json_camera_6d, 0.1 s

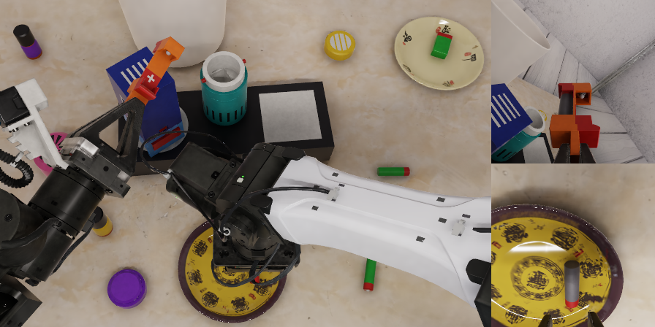R 11 125 696, -2 42 91, 100 0 2, 26. L -123 -56 560, 49 -82 30, 55 1 -84, 5. Camera 745, 2 -42 -91
{"right": {"position": [0.011, 0.125, 0.696], "rotation": [-0.009, -0.909, 0.417, 1.000, 0.000, 0.021], "gripper": 0.026}, "left": {"position": [-0.123, -0.056, 0.560], "rotation": [-0.681, -0.576, -0.453, 0.545, 0.014, -0.838], "gripper": 0.005}}

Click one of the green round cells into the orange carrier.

{"right": {"position": [0.014, 0.126, 0.697], "rotation": [-0.004, -0.907, 0.420, 1.000, 0.005, 0.019], "gripper": 0.026}, "left": {"position": [-0.123, -0.056, 0.560], "rotation": [-0.680, -0.577, -0.453, 0.546, 0.013, -0.838], "gripper": 0.000}}
